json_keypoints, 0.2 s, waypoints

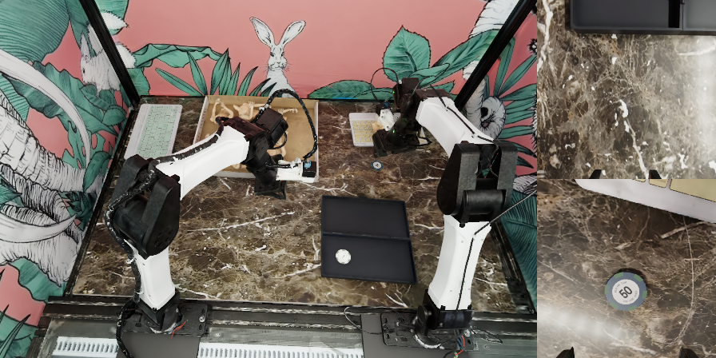R 463 -262 84, 16 5 -99, 27 -96 0, 58. L 298 38 118, -3 -41 -91, -100 3 2, 27. Camera -119 46 831, 54 3 -84, 5 -100 -1
{"right": {"points": [443.2, -267.2, 202.2, 452.3, -224.2, 83.9, 473.5, -299.3, 83.9]}, "left": {"points": [301.2, 86.9, 227.6, 274.5, 38.3, 118.7, 321.3, 36.8, 117.9]}}

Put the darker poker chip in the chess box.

{"right": {"points": [447.9, -266.0, 183.1, 456.5, -223.5, 64.5, 477.8, -298.9, 64.9]}, "left": {"points": [301.3, 87.5, 227.5, 274.6, 38.6, 118.7, 321.8, 37.1, 118.0]}}
